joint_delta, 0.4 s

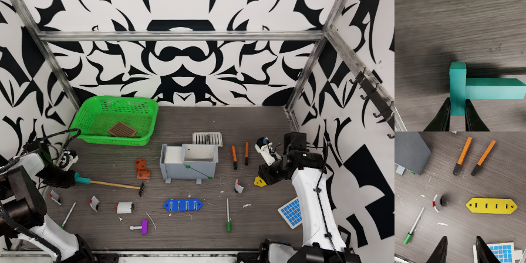R joints -10 69 63 -64 -14 -32, 261 -307 175, 38 17 -91, 42 -91 0, 32. L joints 31 100 61 -43 7 40, 288 449 30, 16 -4 -99, -15 -99 2, 15. Camera -108 -57 884, 62 -1 -79, -1 -100 1

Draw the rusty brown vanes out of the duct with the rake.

L506492473523511508485
